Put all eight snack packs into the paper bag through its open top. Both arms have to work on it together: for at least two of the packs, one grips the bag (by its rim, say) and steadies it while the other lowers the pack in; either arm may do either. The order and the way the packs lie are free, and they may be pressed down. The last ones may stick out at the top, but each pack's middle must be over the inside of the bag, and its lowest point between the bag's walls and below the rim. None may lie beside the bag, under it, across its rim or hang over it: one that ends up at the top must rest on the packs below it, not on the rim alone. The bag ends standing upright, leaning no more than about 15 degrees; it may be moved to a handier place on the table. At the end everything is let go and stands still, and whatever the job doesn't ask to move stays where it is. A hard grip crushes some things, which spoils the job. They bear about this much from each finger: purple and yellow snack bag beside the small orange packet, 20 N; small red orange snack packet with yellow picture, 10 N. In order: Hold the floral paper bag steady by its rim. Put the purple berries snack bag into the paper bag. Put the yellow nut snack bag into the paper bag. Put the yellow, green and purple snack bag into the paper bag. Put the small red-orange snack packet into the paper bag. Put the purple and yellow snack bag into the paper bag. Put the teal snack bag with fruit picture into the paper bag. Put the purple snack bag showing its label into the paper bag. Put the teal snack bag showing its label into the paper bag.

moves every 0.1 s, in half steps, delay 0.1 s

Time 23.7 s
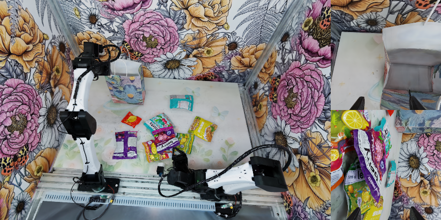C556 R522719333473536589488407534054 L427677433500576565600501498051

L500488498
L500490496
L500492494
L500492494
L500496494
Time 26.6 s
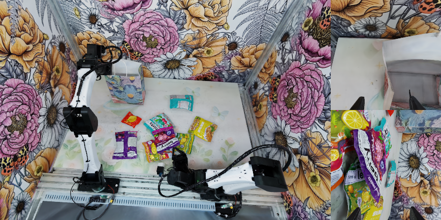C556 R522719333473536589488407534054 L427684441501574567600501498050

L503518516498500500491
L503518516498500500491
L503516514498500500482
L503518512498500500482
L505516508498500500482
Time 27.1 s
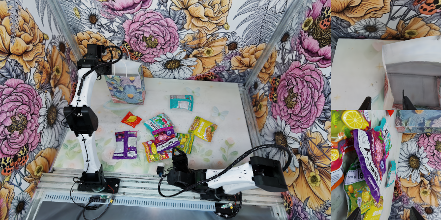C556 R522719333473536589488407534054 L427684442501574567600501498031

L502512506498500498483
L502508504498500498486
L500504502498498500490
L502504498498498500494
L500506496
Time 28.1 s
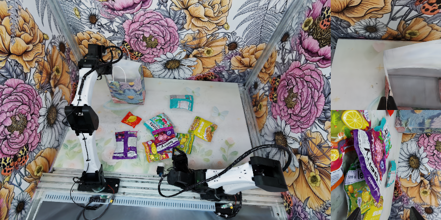C556 R522719333473536589488407534054 L427685444500574567600501498004

L502504496
L502504496
L502504496
L502504496
L502504496
L502504496
L502504496
L502504496
L502504496
L502504496
L502504496
R495520516 L509482485502504504498
R490542531 L516458473505506508498
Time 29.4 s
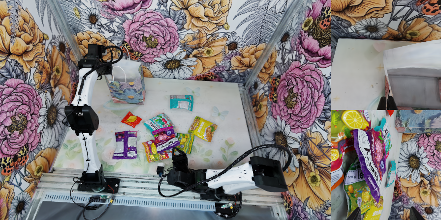C556 R522719334473536589488407534054 L426685444500574567600501499004

R488552533 L531442454509508513498
R480542525500496506500 L540426439515512519498
R471514516501494514500 L534422446519512519498
R469498520503494516500 L522438466523510517498
R472488526503496514500 L507456489525508514498
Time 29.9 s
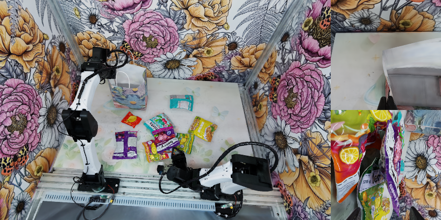C556 R523730338476538589483408535054 L434683433499576565600506494004

R472488538503496512500 L496462504525504512498
R473490544501496510500 L493458513523502511498
R472488534501496508500 L491460519519502511498
R468482528503494510500 L491460521519502511498
R464478526503494510500 L491460521519502511498
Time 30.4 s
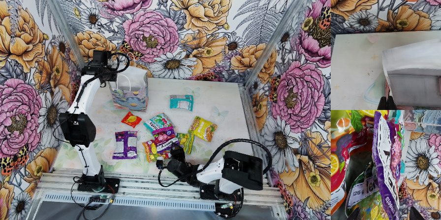C556 R522731345477539589484408536054 L435683430499574568599508493004

R468480532503494510500 L491460521519502511498
R470480530503496510500 L489462519517502511498
R472482526503496510500 L487466517517500509498
R473482518503496510500 L485470513513498507498
R475478514503496510495 L489476509510496503498
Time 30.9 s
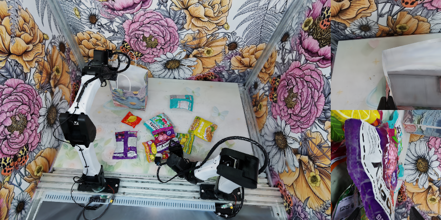C556 R519731349476539589485408536054 L435680432498570571599512491004

R479476513503496510495 L496484500
R479478511503496510492 L500490498
R481478511503498510492 L504494494
R481472509505498510492 L508498493498502494498
R483466509505498510492 L510498493497502492498
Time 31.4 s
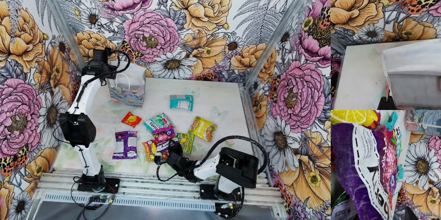C556 R519731350475539589484408536042 L433678433494567574598516493004

R482464507505498510492 L510500493497502492498
R482466507503498510492 L508500493498502494498
R484470507503500510492 L506500494498502494498
R484474507503500508492 L504500496
R486476507503500508492 L502502498
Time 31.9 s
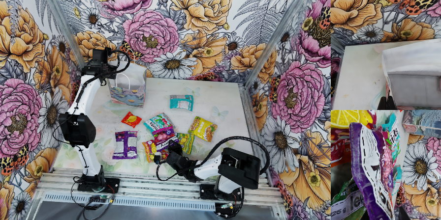C556 R518729350474539588484408536028 L434678433496567574599515493004

R484474507503500510492
R486476507503500510492
R490482505503500508492
R496492504502500504492 L498498502
R500496502502500502494 L496498502
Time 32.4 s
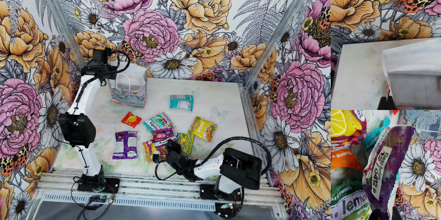C556 R516727351473537589487407535014 L435678432497568573599513492004

R500498502502500502495 L496498502
R498498500500500502495 L498498502
R500498500500500502495
R500500500500500502495
R500500500500500502506
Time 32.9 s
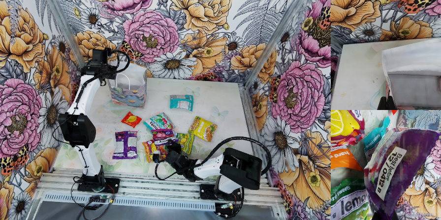C556 R516726351473537589487407535009 L434678432497568573599513492004

hold
hold
hold
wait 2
R504472494
R505444490
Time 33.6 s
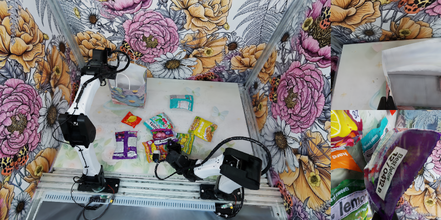C556 R516726351473537589488407535009 L434678432497568573599513492004

R505434490
R507424489496498500500
R515432485490496497500
R523436482488494495500
R531436484482490497500
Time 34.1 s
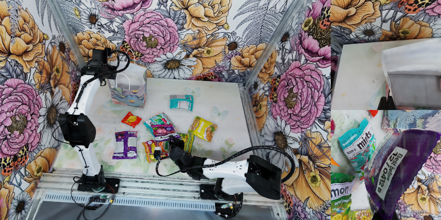C556 R518711350470535589492406534009 L434678432497568573599513492004

R537440484476486500500
R545442485472484500500
R533462482476486498500
R537448478470480502500 L519474479509500507498
R544432475462474504500 L535450456519500515498
